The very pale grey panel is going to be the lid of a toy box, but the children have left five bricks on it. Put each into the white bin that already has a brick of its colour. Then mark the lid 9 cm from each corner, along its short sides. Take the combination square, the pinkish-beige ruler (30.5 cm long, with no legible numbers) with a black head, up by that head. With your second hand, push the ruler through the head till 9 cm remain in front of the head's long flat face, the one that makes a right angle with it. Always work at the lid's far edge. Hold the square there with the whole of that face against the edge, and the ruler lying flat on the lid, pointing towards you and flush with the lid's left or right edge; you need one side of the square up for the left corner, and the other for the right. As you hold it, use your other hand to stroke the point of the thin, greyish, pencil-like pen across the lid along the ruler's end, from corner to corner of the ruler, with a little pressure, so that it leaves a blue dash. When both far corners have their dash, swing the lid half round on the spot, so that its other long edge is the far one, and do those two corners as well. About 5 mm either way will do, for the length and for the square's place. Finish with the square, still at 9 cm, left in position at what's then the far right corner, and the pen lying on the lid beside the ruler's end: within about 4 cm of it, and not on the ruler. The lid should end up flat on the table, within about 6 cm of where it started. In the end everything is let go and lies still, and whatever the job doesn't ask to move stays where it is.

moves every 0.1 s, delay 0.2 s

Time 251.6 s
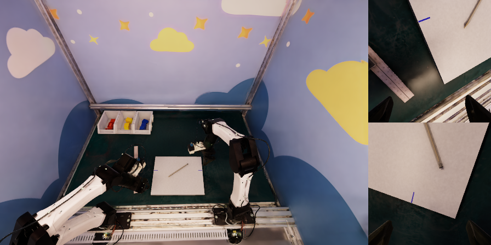C549 R531707362475593474475520595095 L451706322534592517590473466094

R495501505498511484500 L530493509496465496500
R494501504499510484500 L532491508497465495500
R494500504499510485500 L532492507496466495500
R497504502499509487500 L532493505496466496500
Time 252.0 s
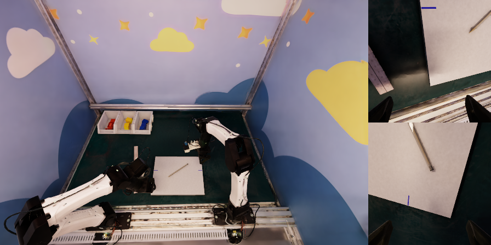C549 R527708365487596476486522597095 L459708319526595516596474498094

R500508502499508490500 L533494504495466496500
R503511500499506492500 L533495503495467496500
R502512501499505493500 L532496502495467496500
R500513502500504494500 L531497500494468496500
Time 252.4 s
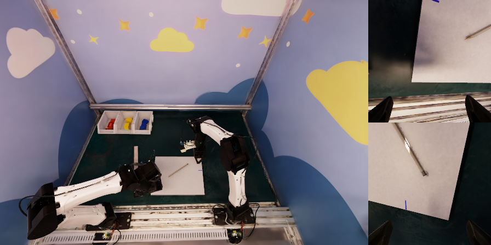C549 R525709365494597476494523597095 L468707317522596515593475527094

R499514502500504494500 L529499499495470496500
R499511502501503495500 L522499501496476497500
R501507501500503497500 L515504502498482498500
R502504501500502497500 L511508504500488498500
